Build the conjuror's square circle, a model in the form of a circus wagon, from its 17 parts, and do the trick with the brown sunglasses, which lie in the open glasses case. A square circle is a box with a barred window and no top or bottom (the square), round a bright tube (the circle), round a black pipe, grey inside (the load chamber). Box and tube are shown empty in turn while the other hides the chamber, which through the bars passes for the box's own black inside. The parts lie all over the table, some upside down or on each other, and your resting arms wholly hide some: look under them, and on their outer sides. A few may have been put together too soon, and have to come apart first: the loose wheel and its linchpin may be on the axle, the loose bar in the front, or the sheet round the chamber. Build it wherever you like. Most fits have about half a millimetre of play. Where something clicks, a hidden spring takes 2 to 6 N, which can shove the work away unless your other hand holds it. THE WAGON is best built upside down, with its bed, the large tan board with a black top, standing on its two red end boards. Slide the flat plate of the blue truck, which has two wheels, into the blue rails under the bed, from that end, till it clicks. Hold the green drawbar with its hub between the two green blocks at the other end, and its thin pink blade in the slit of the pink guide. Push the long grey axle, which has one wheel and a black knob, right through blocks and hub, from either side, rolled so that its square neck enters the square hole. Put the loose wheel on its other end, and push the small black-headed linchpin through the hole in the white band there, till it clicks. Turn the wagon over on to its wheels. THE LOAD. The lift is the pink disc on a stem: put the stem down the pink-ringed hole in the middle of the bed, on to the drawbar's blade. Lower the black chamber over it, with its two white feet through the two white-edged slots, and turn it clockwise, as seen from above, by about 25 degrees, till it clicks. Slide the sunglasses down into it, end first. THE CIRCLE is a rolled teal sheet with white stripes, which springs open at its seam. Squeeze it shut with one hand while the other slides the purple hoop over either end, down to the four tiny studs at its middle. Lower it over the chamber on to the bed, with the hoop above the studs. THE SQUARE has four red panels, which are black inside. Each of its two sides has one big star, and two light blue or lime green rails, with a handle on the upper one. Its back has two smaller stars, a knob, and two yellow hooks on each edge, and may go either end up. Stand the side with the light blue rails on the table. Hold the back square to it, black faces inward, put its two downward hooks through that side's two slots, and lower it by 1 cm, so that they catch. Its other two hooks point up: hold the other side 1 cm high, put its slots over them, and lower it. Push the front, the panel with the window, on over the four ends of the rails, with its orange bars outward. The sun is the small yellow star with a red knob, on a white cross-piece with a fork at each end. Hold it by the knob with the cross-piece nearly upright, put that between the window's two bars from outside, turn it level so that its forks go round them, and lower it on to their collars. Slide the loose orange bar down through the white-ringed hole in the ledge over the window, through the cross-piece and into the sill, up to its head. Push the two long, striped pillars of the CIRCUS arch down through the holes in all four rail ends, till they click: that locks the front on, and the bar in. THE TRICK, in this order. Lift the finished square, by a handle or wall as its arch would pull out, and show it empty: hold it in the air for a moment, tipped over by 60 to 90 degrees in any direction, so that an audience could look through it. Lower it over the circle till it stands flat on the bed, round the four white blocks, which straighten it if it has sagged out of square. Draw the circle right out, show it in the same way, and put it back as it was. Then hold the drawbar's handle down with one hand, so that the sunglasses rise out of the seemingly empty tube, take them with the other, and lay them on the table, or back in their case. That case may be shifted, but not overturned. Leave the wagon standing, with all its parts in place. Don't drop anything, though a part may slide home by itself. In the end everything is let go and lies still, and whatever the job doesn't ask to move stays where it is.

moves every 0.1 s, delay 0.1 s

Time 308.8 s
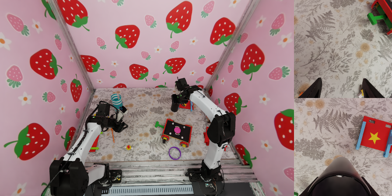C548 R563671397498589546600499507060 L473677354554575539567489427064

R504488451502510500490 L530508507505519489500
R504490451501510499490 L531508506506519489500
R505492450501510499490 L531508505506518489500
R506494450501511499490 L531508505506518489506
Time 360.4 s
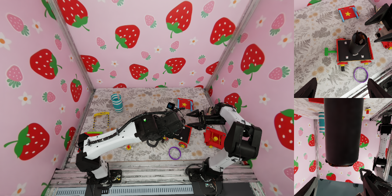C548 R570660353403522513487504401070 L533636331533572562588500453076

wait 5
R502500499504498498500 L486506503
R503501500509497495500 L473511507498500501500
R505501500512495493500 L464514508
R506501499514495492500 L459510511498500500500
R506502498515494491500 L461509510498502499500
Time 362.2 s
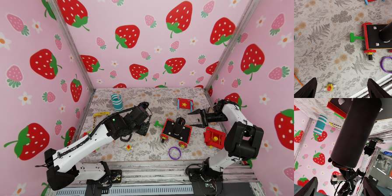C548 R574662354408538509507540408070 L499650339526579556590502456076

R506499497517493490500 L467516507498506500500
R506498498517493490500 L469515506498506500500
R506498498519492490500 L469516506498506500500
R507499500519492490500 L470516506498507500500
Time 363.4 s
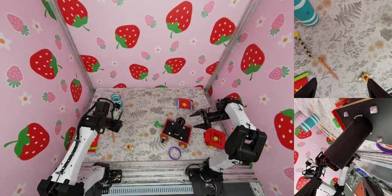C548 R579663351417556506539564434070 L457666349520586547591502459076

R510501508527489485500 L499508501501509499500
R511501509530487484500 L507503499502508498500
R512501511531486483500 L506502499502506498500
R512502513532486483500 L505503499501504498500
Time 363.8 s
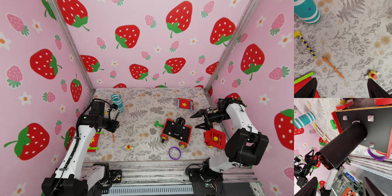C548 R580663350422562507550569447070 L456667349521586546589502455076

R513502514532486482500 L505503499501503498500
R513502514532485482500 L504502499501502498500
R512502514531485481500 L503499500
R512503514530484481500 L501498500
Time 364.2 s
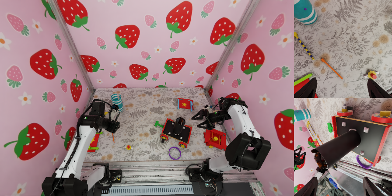C548 R583663350431571512566569472070 L457668349523586546588501453076

R512503515529484481500
R512504515529484481500
R512504515528484481500
R511504514528484480500
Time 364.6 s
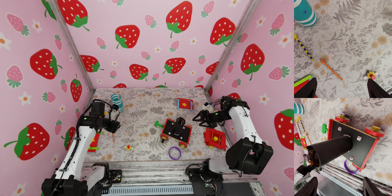C548 R586664350439577516577563492070 L457668349524585547588501452076

R511503515527484480500
R511503515526483480500
R512503515526483480500
R510504515525482480500
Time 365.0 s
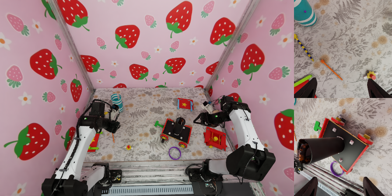C548 R588665350450584522586547517070 L457668349524585546588501452076

R509503514525481480500
R507502514524480480500
R507501514524480481500
R505501513523479482500
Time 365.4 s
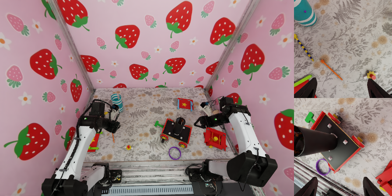C548 R589666348459588525587530538070 L457668349524585546588501452076

R503501512522478483500
R501502511521477484500
R499502511521476484500
R498502510520476485500
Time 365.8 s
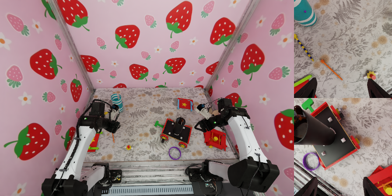C548 R589668346464590526581516556070 L457668349524585546588501452076

R496501509519475486500
R495501508518475487500
R493501507517474488500
R491502506515474489500
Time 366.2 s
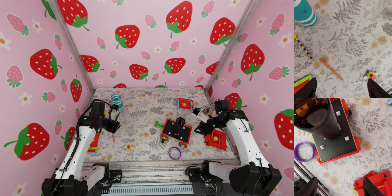C548 R587669344467591525566502575070 L457668349524585546588501452076

R489502504514474490500
R488504502513474491500
R487504501512474491500
R486504500511473491500
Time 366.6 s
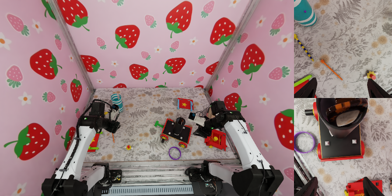C548 R583670341469592522544493590070 L457668349524585546588501452076

R485504500510473492500
R486505499510474492500
R486505499509474492500
R485506499509474493500
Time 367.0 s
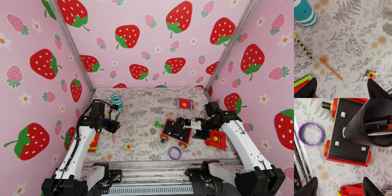C548 R579671336471594516517489598070 L457668349524585546588501452076

R485506499509474493500
R485507499508475493500
R485508498508475493500
R484508498507475493500
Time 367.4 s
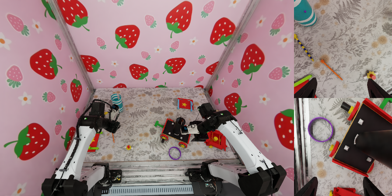C548 R574673332474596510489487598070 L457668349524585546588501452076

R484508499507475494500
R484508499507475494500
R484508499508475494500
R483508499508475495500
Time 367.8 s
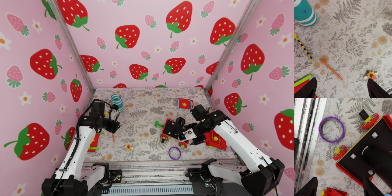C548 R569675327481598503459489590070 L457668349524585546588501452076

R483508499507475495500
R482509499507476495500
R482510498507475495505
R481511498507475495508
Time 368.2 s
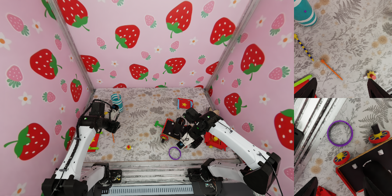C548 R566677323487599500438492578071 L457668349524585546588501452076

R481512499507476495506
R481516498506476496506
R480519498506476496500
R480529499506476497510
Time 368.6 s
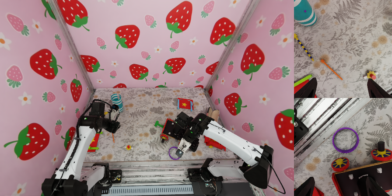C548 R562680319495600498420498559080 L457668349524585546588501452076

R478535501507478498508
R481530504507484501505
R482527509507490504507
R483525512507495506507
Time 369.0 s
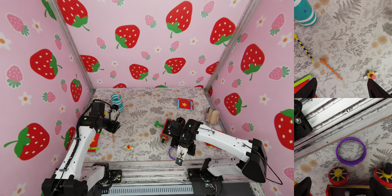C548 R560688315504600497409505541090 L457668349524585546588501452076

R485526512507497506500
R485523511506498506500
R485519511507498507500
R485516510506498507500
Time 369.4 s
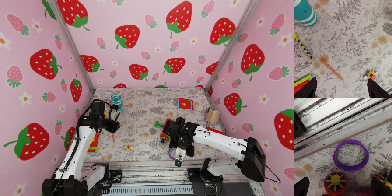C548 R560695315504600498408505540095 L457668349524585546588501452076

R486515509506498506500
R486514509505498506500
R487514509505498506500
R487515508505498505500
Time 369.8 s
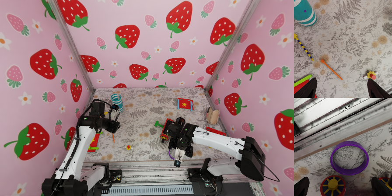C548 R559698316504600498408504539095 L457668349524585546588501452076

R488512508505499505500
R488509508505499505500
R488506508505499506500
R489505507505499506500
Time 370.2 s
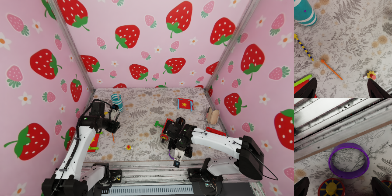C548 R559700316504600499408504539095 L457668349524585546588501452076

R490505507505499505500
R490503507504499505500
R490501507504499505500
R493500505503500504500
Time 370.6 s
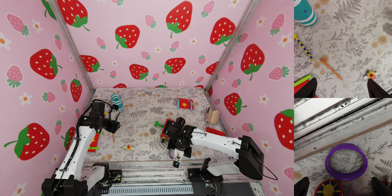C548 R557702317501600501408501538095 L457668349524585546588501452076

R496500503
R498499501
hold
hold
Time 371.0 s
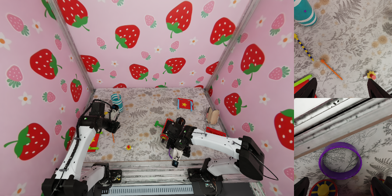C548 R556702318498600503408497538095 L457668349524585546588501452076

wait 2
R501506499
R500512499500500498500
R500516499
R499517500
R499515501
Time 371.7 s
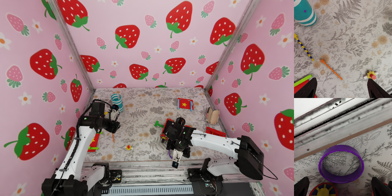C548 R556704317499600503407498537095 L457668349524585546588501452076

R498513502
R498512502
R499512501
R499512501
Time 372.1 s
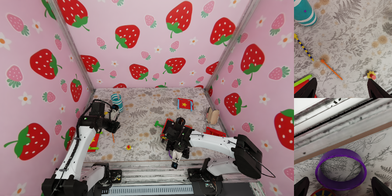C548 R556708317499600503407498537095 L457668349524585546588501452076

R499512501
R499510501
R500507501
R500504501
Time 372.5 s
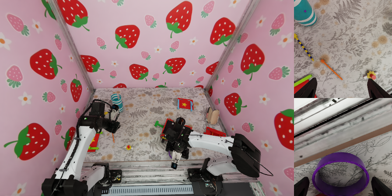C548 R556710318499600504407498537095 L457668349524585546588501452076

R500503500
R501503500
R501503500
R501503500
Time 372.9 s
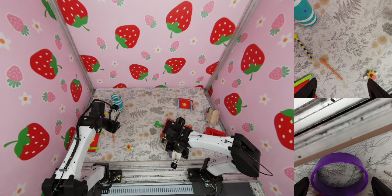C548 R556711318499600504407498537095 L457668349524585546588501452076

R501502500
hold
hold
hold
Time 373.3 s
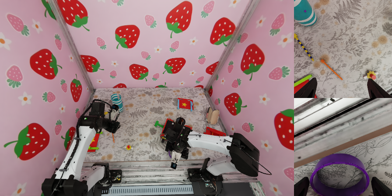C548 R556711318500600503407499537095 L457668349524585546588501452076

R501501500500501499493
R500500500500500499493
R500500500500500499486
R500499500500500500486
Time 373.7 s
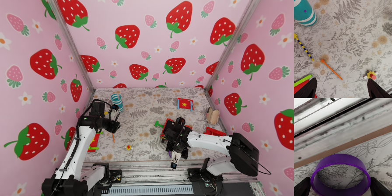C548 R556711318501600503407499538087 L457668349524585546588501452076

R499499500500500500486
R499499500500500500486
R499499500500500500493
R499499500500500500493
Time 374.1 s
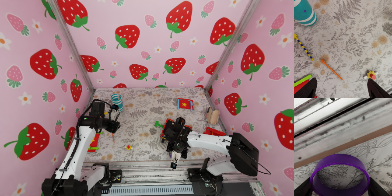C548 R556711318501600503408499538081 L457668349524585546588501452076

R499494500500499501493
R499490500
R499479500
R499469500
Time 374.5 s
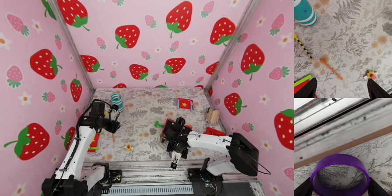C548 R556711317502600503408500538081 L457668349524585546588501452076

R498472501
R500482499
R503493497
R502496498
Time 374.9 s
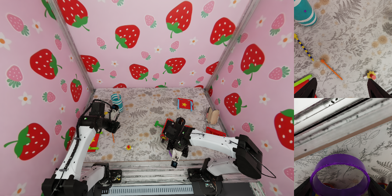C548 R556705318500600503408499538081 L457668349524585546588501452076

R499496500
R498496500
R498496501
R498496501
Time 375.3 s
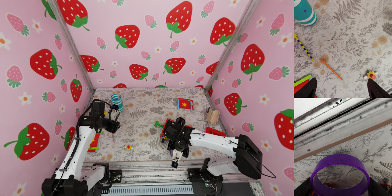C548 R556704317501600503408500538081 L457668349524585546588501452076

R498497501
R498498501
hold
hold
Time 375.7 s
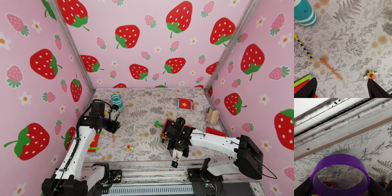C548 R556703318500600503407499538081 L457668349524585546588501452076

hold
hold
L496493514505503495500
L492487527510507491500
L490480539514510487500
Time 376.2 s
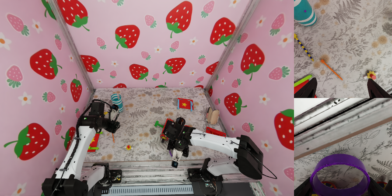C548 R556703318500600503407499537081 L456668350525585546588500453076

L494472546519514485500
L502470536518514489500
L504468536520515488500
L502466537521515487500
